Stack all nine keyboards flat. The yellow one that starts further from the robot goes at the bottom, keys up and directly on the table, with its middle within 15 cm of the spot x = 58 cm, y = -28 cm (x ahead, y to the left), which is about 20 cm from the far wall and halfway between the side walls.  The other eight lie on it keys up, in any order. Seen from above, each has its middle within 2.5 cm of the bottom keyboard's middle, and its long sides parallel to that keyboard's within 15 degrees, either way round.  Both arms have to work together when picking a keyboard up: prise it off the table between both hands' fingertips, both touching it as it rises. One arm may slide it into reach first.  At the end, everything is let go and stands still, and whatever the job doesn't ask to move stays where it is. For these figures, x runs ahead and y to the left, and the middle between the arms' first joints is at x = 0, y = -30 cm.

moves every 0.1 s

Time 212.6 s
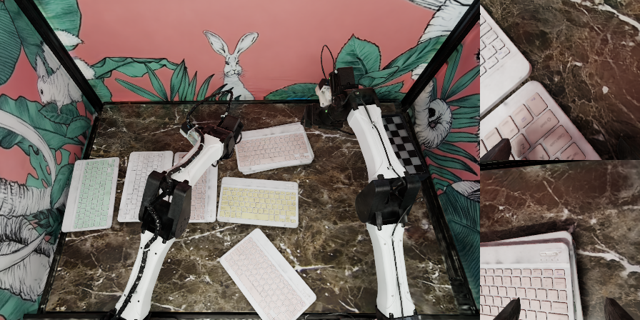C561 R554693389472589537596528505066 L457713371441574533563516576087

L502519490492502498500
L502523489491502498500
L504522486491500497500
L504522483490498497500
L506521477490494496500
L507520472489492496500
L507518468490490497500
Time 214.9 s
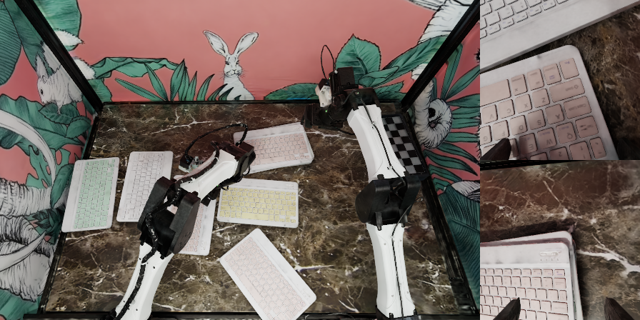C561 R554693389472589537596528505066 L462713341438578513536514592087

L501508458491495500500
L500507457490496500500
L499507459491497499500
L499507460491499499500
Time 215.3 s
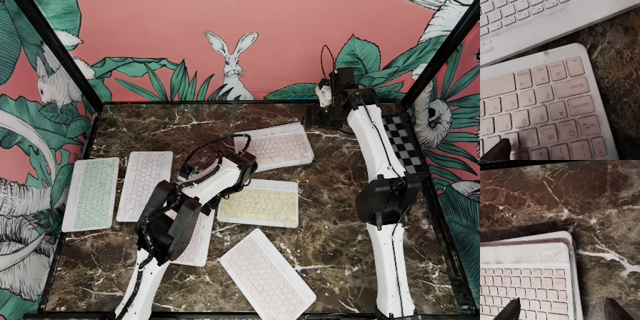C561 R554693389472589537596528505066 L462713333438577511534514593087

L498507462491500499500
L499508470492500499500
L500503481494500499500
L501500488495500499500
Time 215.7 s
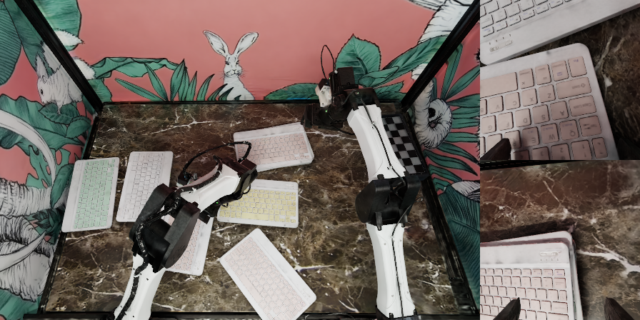C561 R554693389472589537596528505066 L462713328438578511534515593087

L501497491496500499500
L501495493496500499500
L501492494497500499500
L502490496
L502487498498500500500
L501487498
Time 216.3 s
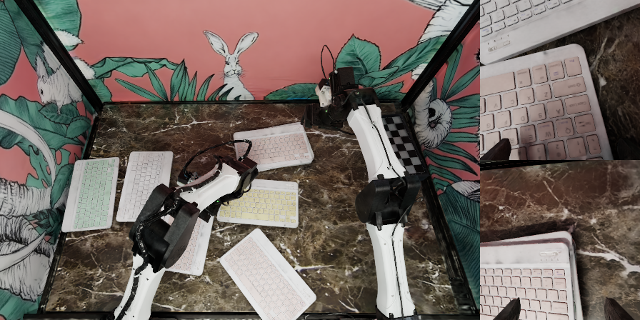C561 R554693389472589537596528505066 L463712329439578511535514593087

L499490495
L498493493497500501500
L498494492497500501500
L498494493
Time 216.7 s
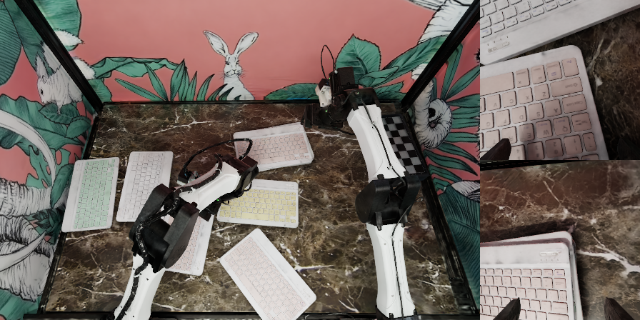C561 R554693389472589537596528505066 L463711329439578511534513593087

L498494493497500501500
L498495493
L499497494
L500499496
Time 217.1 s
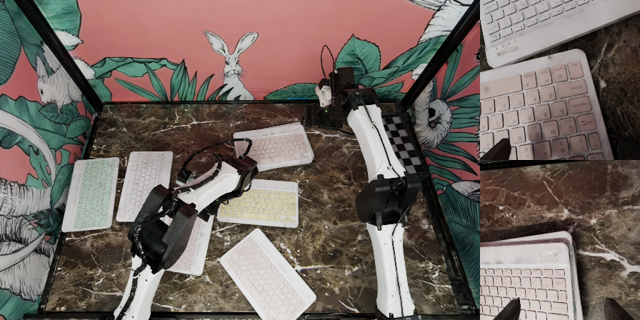C561 R554693389472589537596528505066 L462710328438578510534515593087

L500501497
L500502498
hold
hold
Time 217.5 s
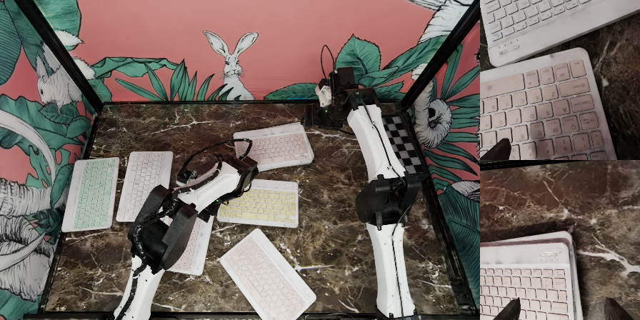C561 R554693389472589537596528505066 L462710328438578510534516593087

R497500497501499500500 L499499499
R495500494 L499497498500500499500
R489496487502496500500 L498496495501500498500
R484476488507494501500 L498495492501500497500
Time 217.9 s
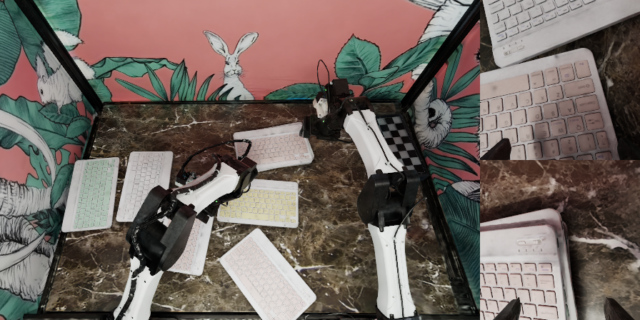C561 R554704383473592528596527502066 L462709326438578509534517593087

R473463485512491502500 L498495491502500495478
R465460483514488503500 L500497491504500493478
R468465485513489503500 L502499494504500493488
R467472485512488504500 L503500494504500493500
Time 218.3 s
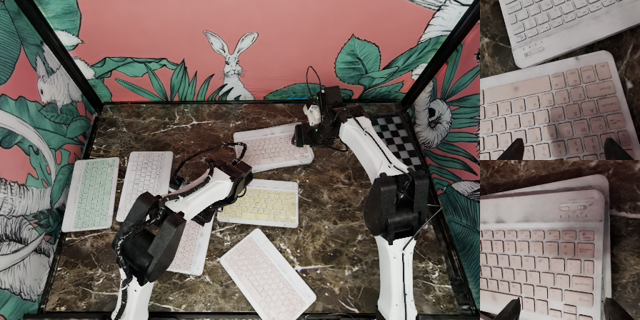C561 R546701375469591529595528512066 L460706321442581509534514593066

R468477483511488503500 L503502495504500492500
R466480477510487503500 L501502491504499492500
R462477477510486503500 L501502491505499492500
R460475478511486504500 L502501492505499491500
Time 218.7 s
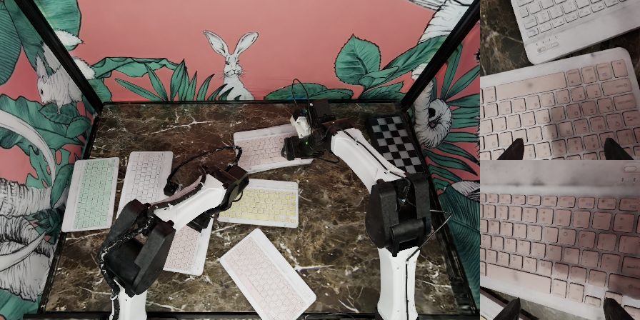C561 R536703366465590527593529524066 L458706317446584510534511593066

R460475479511486504500 L503502492505499491500
R461478478510486504500 L503503492505499490500
R460479478510486504500 L503503492506499490500
R460480478509485505500 L503503491506499490500
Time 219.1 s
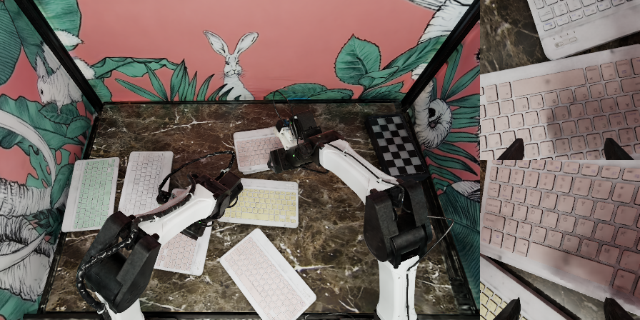C561 R524704357460588525588530537066 L457705311452587512533506594066

R459480479509485505500 L503503491506499490500
R458480480509485505500 L503503491506499490500
R458480480509485505500 L503503491505499490500
R456481480509484505500 L503503491505499490500
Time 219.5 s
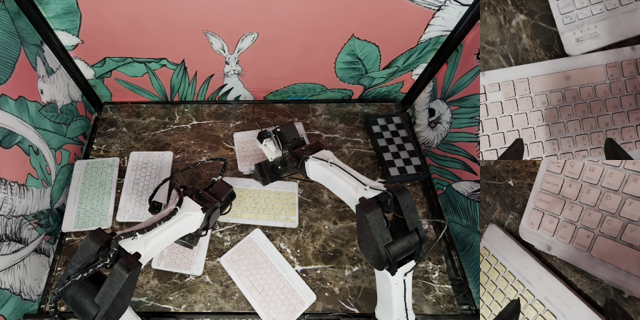C561 R512705349455587521581530550066 L455705306459590514533500595066

R456481481508484505500 L504504491506498490500
R456482481508484505500 L503504489506498490500
R455485483508483505500 L503504489506498490500
R454488484507483505500 L503503489506499489500
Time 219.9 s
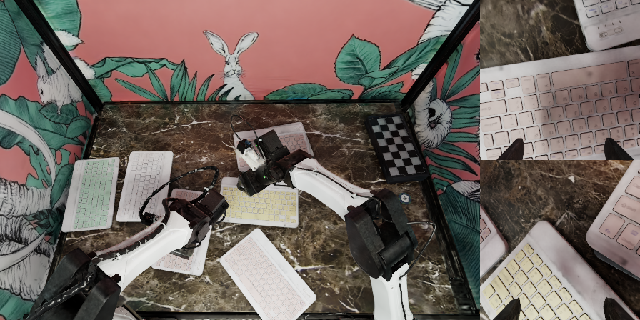C561 R499704341450585517571530564066 L454705299466593516531495595066

R453491486506483504500 L503503490506499489500
R451494489506483504500 L503504489505499489500
R451497490505482504500 L503504489505498489500
R452498489505482504500 L503504488505498489500
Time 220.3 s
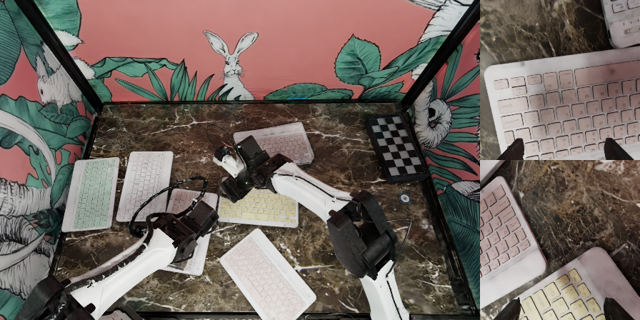C561 R484705338445582512559528576066 L452705293474595519529489595066

R452498490504482503500 L503504488505498489500
R455498491504482502500 L504504489505499489500
R459498492503483502500 L504504490505499490500
R470498491502486501500 L505504494504499491500
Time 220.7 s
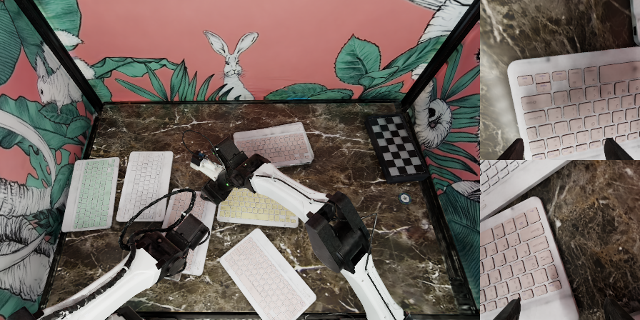C561 R470707337441580507545526585066 L451705287482596522526483595066

R477498491500488501500 L505504497504499493500
R482498492500490500500 L506504499503499494500
R482497494500491501500 L505503499503499494500
R484497493500492500500 L505503500503500494500
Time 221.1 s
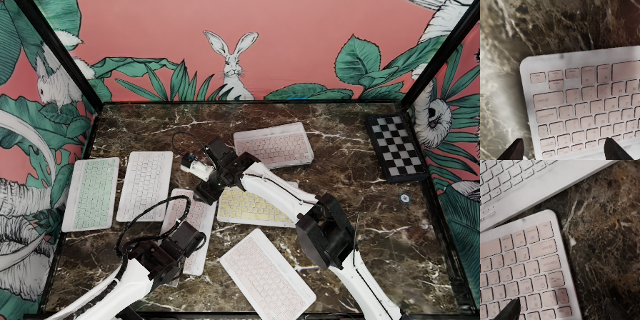C561 R464708336440580503538525589066 L450706284486596523524480595066

R486497492500493500500 L505502501503500495500
R490497492500494500500 L505502503503500496500
R491497493499494500500 L505503503503500497500
R490496495499494501500 L505504503503500496500
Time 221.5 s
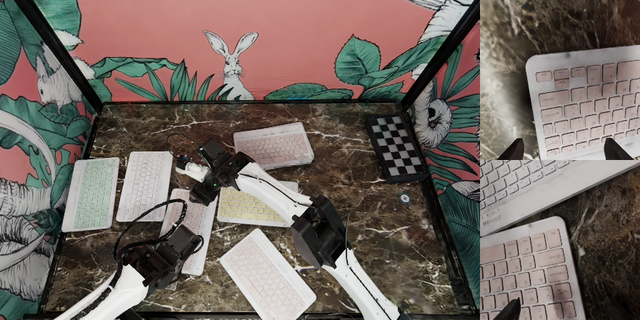C561 R461708336440580501535525591066 L450706283489596524524479595066

R488496495500494501500 L505504502503500496500
R491497493499494501500 L505503504503499496500
R494497492499495500500 L506502505502499497500
R496496492499496500500 L506502506502500498500
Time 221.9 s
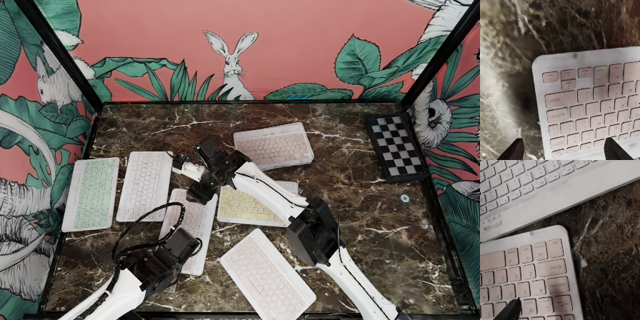C561 R459709336440580500532524592066 L450707282490596525523478595066

R497495493499497500500 L506502506
R497494494 L506502507
R496494495 L505502507
R497495495 L504502505
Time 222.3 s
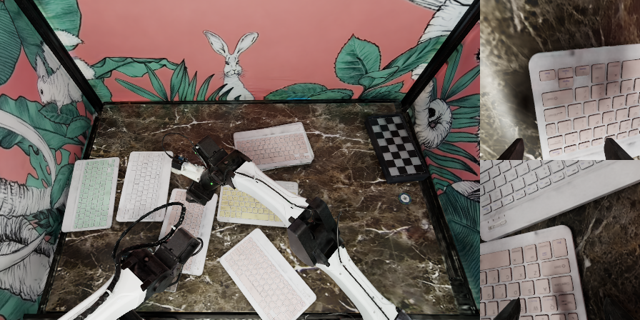C561 R458707335440580498531525592066 L451707282491596525523477595066

R498498496 L503501504
R500500498 L501501502
hold
hold
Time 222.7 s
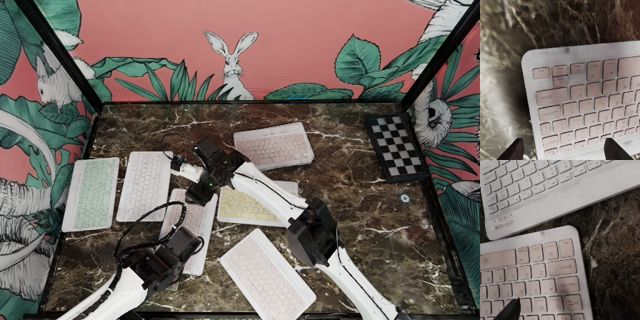C561 R458707334440580497529525592066 L451707283491596526523476594066

hold
hold
R501505501 L499505497
R502510500 L500511494499501500500
R502515499 L500513495
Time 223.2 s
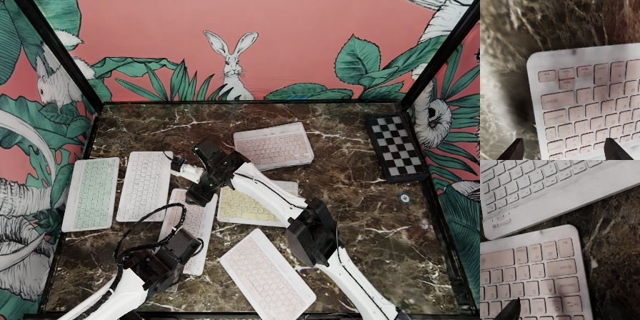C561 R458710334441580496530526592066 L451709282491596525523478595066

R501515500 L502511498
R499508502 L503507502
R500508502 L503506503
R503511499500501499500 L502506501
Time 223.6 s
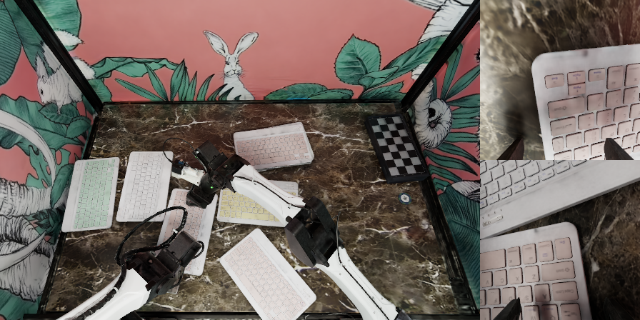C561 R457712334439579497528525592066 L451712281491596525524478595066

R508515496498502496500 L501506500
R512519494496502494500 L501505498499500500500
R514523493495502492500 L500505496
R516526491494503491500 L500505496
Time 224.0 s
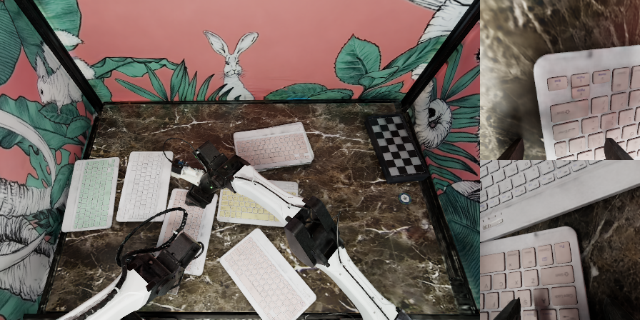C561 R457712335438578498528525593066 L450713281491596525524478595066

R518530490494503489500 L500504496
R520533489493503488500 L500504496
R522537488492503487500 L500505496
R521536481492503487500 L502504503
R519536475492503488500 L503504511
R517535469490501488500 L506500517502500498500
R515534463487499488500 L509497523507499496500
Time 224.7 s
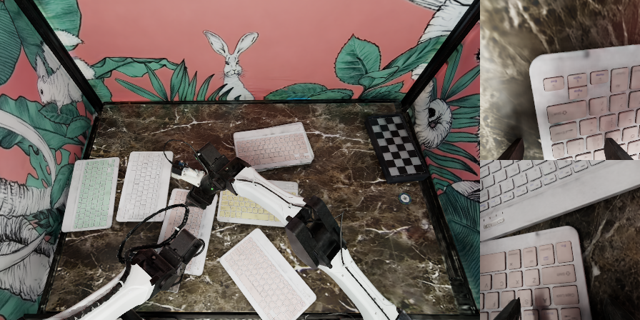C561 R457712334437577499527524593066 L451714282490597522525481595066

R513533459485498488500 L511494525511499495500
R512532455483497488500 L511492527513499495500
R511530453482497489500 L510491526512498496500
R511529452482496489500 L506490524511498497500
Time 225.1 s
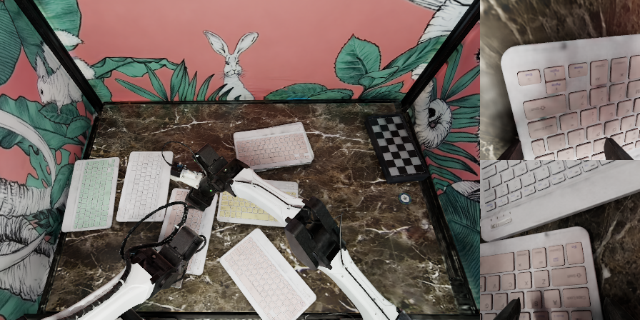C561 R456712333437577498526525593066 L453713285493596527524475594066

R506518456484496492500 L507486526512498497500
R502508459486495495500 L508483527513498497500
R501507460486495496500 L508483528513498497500
R499497461487495496500 L508476528513498497500
R498488462488495497500 L508469528514498497500
R497478462488495498500 L508460528514498497500
R495468465489495499500 L509452530515498496500
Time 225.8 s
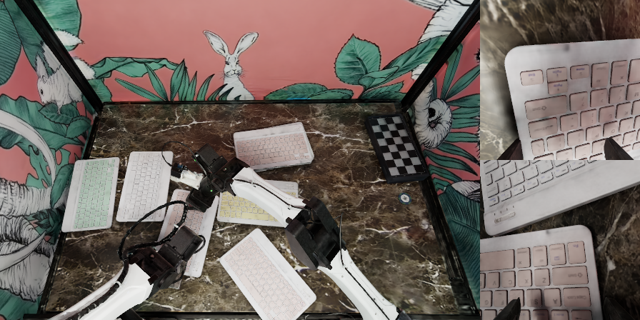C561 R457711331439579495527527593066 L452710284492596525524477594066

R493469467491495500500 L510457531515498496500
R493475467491495501500 L510466531515498495500
R495487466490495500500 L510475530515498496500
R495489465490495500500 L510477530515498496500
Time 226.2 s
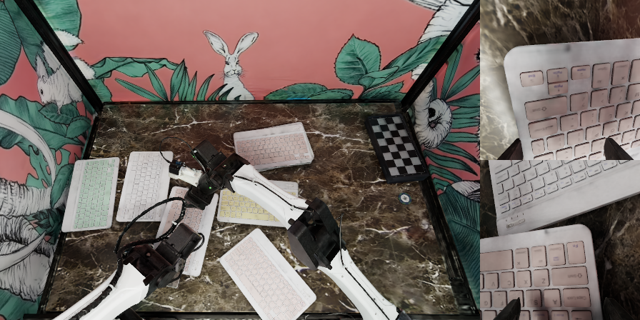C561 R457707331439579495527527592066 L452706284492596525524477594066

R493488467491495501500 L510477531515498495500
R492487468491495501500 L511477532516498495500
R493488469492495501500 L511478532516498495500
R492487469492495502500 L511479532516498495500
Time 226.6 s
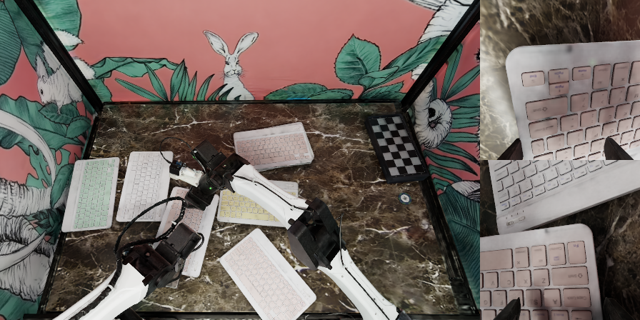C561 R458707331440579494528527592066 L452706284492596525524478594066

R492487470492495502500 L512479532516498495500
R492487469492495502500 L512479532516498495500
R495482470493496502500 L513475533516499495500
R498476471493497502500 L515470533516500495500
R502472472493498502500 L518467535516502495500
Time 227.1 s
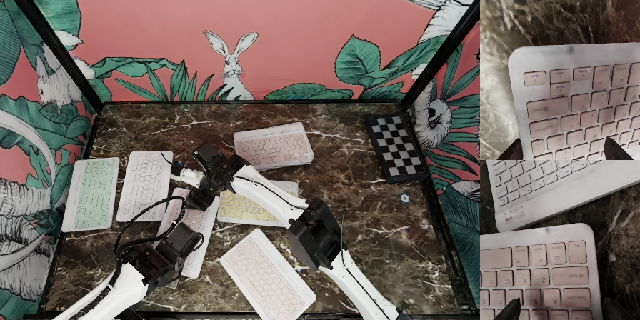C561 R459708330441580494529528592066 L452704284491597524525479595066

R505466475493499503500 L522466538517503494500
R509466476493501504500 L526467541518505494500
R512469475492502504500 L529469543519506493500
R513471475492503504500 L532470544519507493500
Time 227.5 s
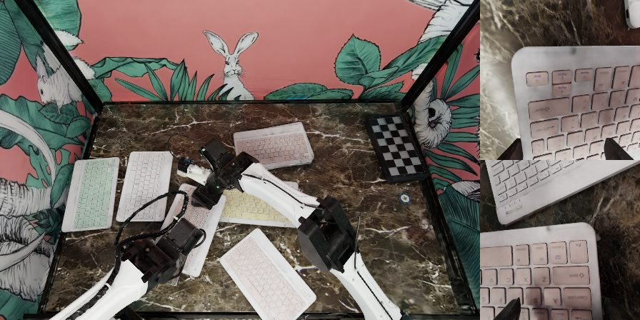C561 R465704331441581498535528590066 L454701286492597525531479593066

R512472475492503505500 L534470545519507493500
R513472475492503506500 L537469548520508492500
R514472476492503506500 L539468550520509491500
R516472477493504507500 L543467553521511491500
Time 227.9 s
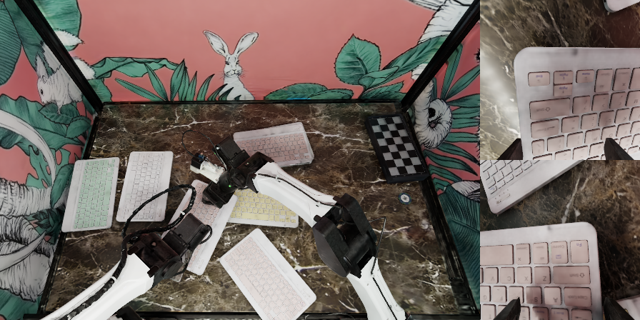C561 R474701332442581503544528585066 L457698288493596525539480590066

R518472477493506507500 L548466556522512490500
R509475475493502507500 L543469551522509489500
R510474478493504508500 L548467555522510488500
R500477477494500508500 L543469552522507487500
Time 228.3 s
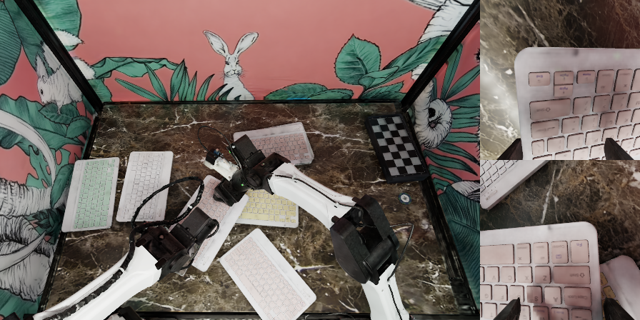C561 R483699333442581509552529580066 L462697291494596526549481585066

R511478478493503508500 L552466557522511486500
R502478477493500508500 L548467553523508485500
R496480475493498508500 L545469550522506485500
R494479476494498508500 L545469549522506484500
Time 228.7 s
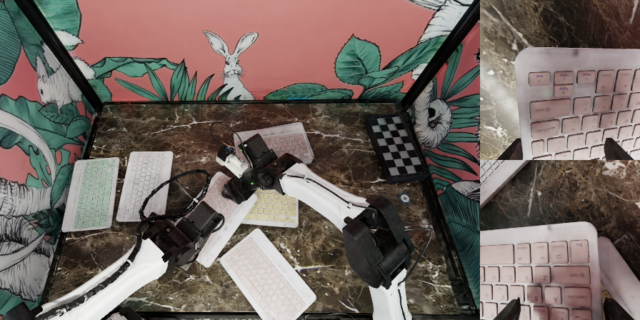C561 R489697334443581512558529576066 L465696294495596527556481581066

R505480478494502508500 L553467555522510484500
R504479478494501508500 L552467554522509483500
R497478478495498508500 L550467552522506482500
R500477482496500509500 L555466553522509482500
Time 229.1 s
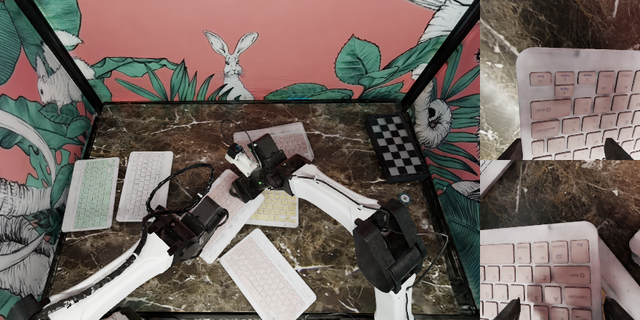C561 R495696335445582516564529572066 L467695297495596528561481577066

R496481479495499509500 L552468550521508482500
R494481478495498509500 L551468549521507482500
R496479481496499510500 L554467550521508481500
R492480480496497510500 L552468548520507481500
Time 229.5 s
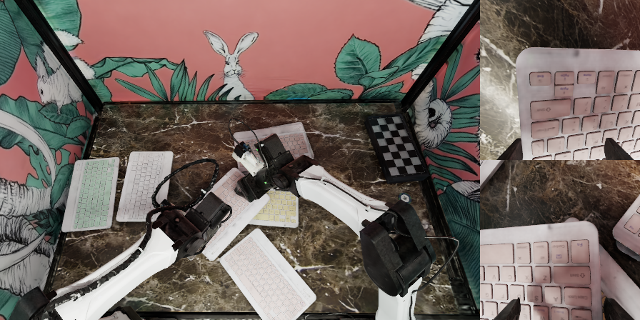C561 R500696336446582519568529567066 L470694300496596528566481573066

R490480479496496509500 L551468547520506480500
R498479485497500509500 L558467551521509480500
R495480483497499509500 L556468549520508480500
R493480482497498510500 L554468548520507480500
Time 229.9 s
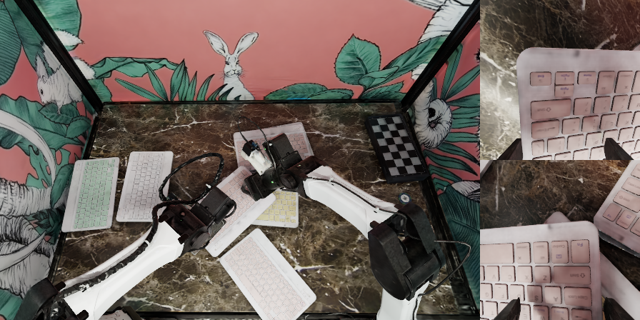C561 R504696337447582522572529563066 L473694303497596529570481569066

R484480481497495510500 L550468543520505479500
R494480485497499510500 L557467548520509480500
R494480485497499510500 L556467548519509480500
R492480484497498510500 L555467547519507479500
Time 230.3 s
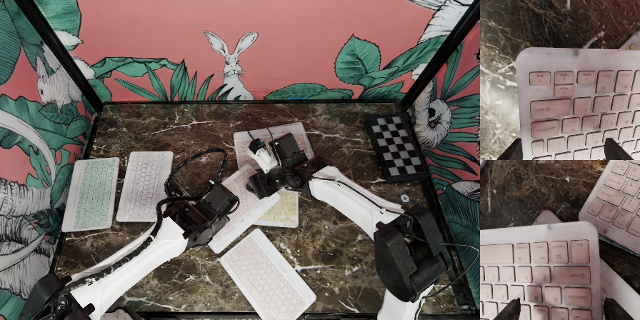C561 R508695338448582525575529560066 L475693305498596529574481565066

R484480483498495510500 L550468542519505479500
R490481485498498510500 L555468545519508479500
R490481485498497510500 L554468545519507479500
R488481484498497510500 L553468544519506479500
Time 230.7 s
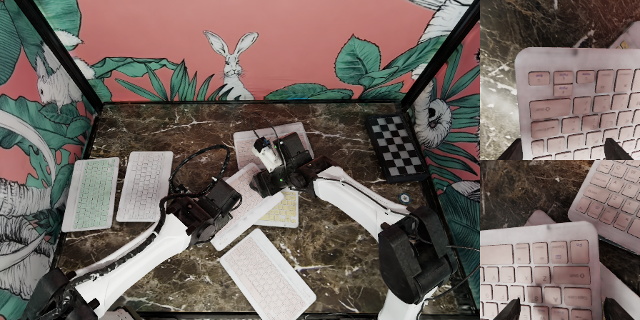C561 R511695339449582526577529557066 L477693307499595530576481562066

R496479490499500510500 L560467550519510479500
R494481489499499510500 L558468548518509479500
R491481488499498510500 L556468547518508479500
R495479492499501511500 L560467550519511479500
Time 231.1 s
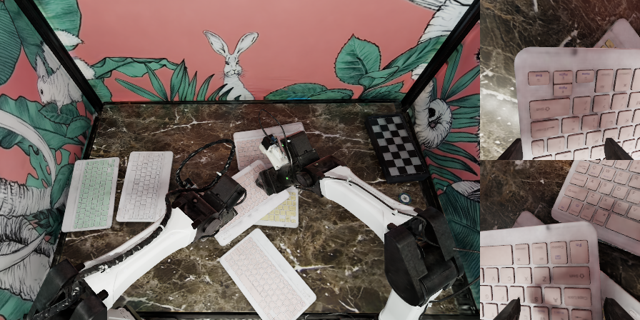C561 R515694341451582529580529553066 L480693310501595531580481558066

R491480490499499511500 L557468547518510479500
R489480489499498511500 L556468545518508478500
R491479492500499511500 L557467546517510478500
R487480490500498511500 L555468543517509478500
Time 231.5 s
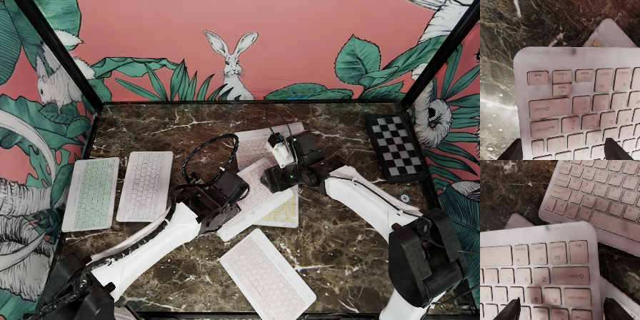C561 R519694342453582532583529548066 L482693314502595531583481553066

R486480489500497511500 L554468541516508478500
R492480495501500511500 L561468547517511478500
R490481494501499511500 L559469545516510478500
R488481493501498510500 L558469543516509478500
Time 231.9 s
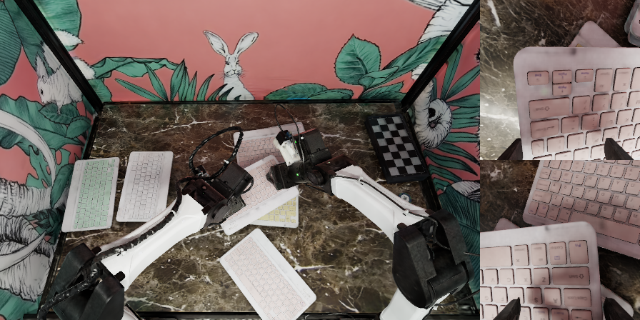C561 R524694344455582535586529543066 L485692318503595532586481548066

R492480497501500511500 L562469547516513478500
R489479496501499511500 L560469544516511478500
R487479494501498511500 L558469541516510478500
R488479496501499511500 L560469540515512478500
